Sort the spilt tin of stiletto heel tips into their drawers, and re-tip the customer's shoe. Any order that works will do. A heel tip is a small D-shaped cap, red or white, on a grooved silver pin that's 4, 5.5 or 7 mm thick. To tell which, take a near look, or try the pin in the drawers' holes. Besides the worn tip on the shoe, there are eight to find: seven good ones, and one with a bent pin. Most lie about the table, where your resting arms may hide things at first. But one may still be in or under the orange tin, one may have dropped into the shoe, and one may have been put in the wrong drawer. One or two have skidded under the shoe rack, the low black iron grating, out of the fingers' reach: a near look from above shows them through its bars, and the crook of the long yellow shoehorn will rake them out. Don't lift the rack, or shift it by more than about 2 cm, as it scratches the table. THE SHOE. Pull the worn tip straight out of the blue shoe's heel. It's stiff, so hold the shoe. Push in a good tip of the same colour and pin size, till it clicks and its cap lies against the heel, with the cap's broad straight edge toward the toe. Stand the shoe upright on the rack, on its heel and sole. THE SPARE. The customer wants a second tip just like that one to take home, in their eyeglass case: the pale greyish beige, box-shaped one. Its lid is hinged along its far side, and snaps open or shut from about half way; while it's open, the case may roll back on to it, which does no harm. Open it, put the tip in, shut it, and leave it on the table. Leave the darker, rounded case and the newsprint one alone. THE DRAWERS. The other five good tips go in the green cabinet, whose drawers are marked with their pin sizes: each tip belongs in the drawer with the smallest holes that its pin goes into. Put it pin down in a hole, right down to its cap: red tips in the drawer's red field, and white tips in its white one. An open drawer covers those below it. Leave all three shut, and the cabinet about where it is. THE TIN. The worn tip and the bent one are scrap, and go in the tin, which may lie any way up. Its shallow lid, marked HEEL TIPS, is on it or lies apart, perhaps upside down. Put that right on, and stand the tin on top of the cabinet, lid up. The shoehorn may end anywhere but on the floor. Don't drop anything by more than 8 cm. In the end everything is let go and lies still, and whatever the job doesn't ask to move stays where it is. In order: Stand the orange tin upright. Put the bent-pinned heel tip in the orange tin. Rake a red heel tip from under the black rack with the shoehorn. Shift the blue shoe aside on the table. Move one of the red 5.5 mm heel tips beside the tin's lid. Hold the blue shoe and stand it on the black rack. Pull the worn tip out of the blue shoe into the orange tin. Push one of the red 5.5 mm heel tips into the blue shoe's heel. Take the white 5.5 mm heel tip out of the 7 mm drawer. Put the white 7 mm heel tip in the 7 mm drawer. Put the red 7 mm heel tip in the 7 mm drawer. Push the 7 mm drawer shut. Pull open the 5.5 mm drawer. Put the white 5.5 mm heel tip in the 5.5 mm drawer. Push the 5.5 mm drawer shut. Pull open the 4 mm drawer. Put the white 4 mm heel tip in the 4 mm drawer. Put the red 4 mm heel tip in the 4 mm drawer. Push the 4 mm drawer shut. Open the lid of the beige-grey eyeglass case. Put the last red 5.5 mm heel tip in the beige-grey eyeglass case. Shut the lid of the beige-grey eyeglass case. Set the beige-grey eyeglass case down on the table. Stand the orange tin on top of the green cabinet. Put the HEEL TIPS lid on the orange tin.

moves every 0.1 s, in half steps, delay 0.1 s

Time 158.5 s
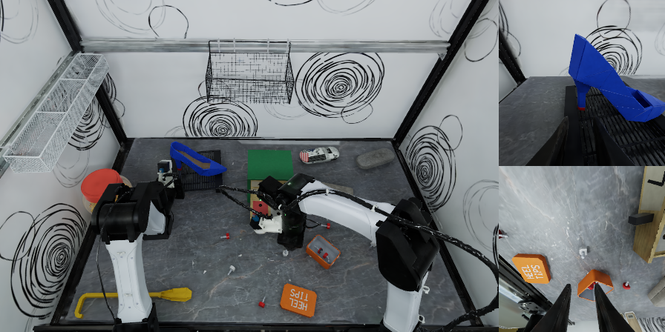C549 R528695343509599496526501597033 L431697414505517598600501495035

R505498504503496503500
R505496504
R506496502
R508496500
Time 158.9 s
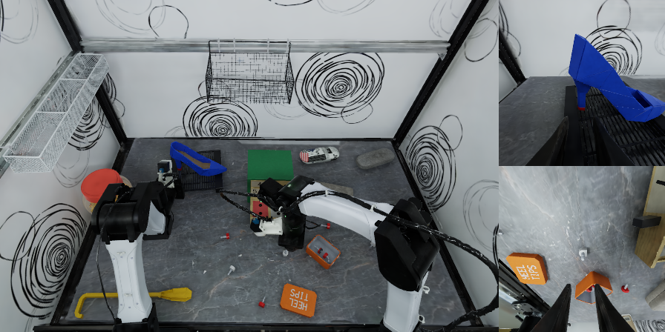C549 R528696343509600497522501597033 L431697414505517598600501495035

R507496498
R505494497
R502492501
R500494500
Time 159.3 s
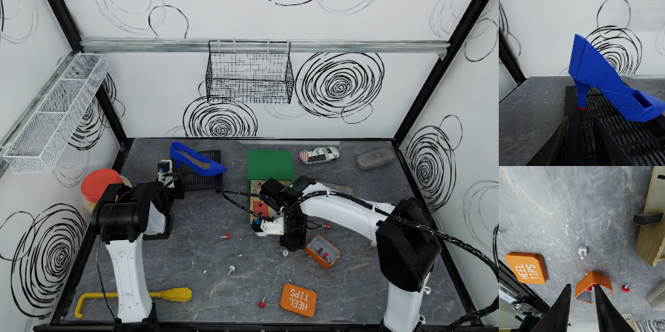C549 R529696343509600497523501597033 L431697414505517598600501495035

hold
hold
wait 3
R510510495497500480500
R517520491494500463500
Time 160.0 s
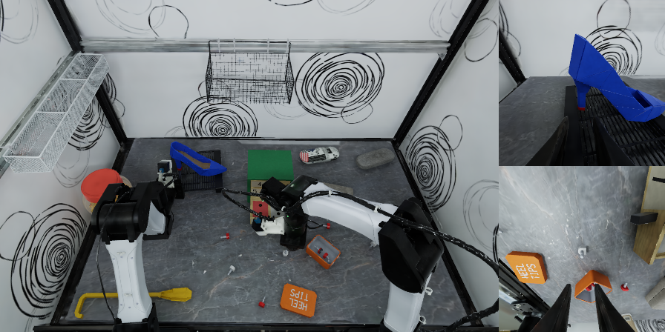C549 R529696343509600498523500597033 L431697414505517598600501495035

R512530493491498454500
R501542496489498453500
R492550498490498462500
R487550500494498471500
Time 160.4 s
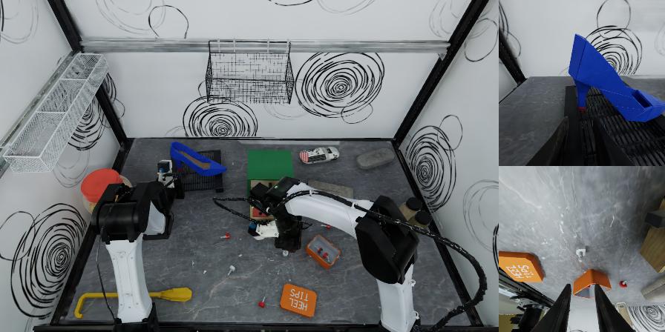C549 R529700344526597495521499598033 L431697414505517598600501495035

R485550502497500482500
R482552503499500489500
R487548500498500493500
R487544502
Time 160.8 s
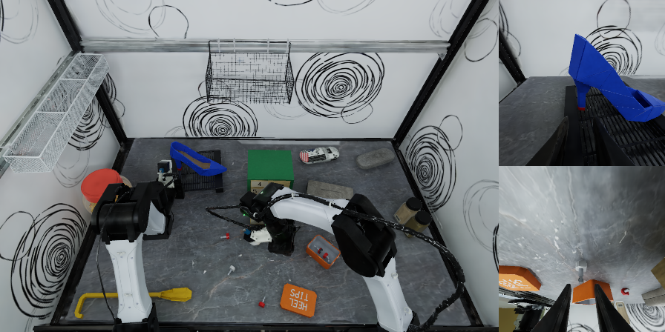C549 R527707344533594494520500598033 L431697414505517598600501495035

R490538499497500495500
R493532494496500493500
R496526493496500493500
R496520493498500493500
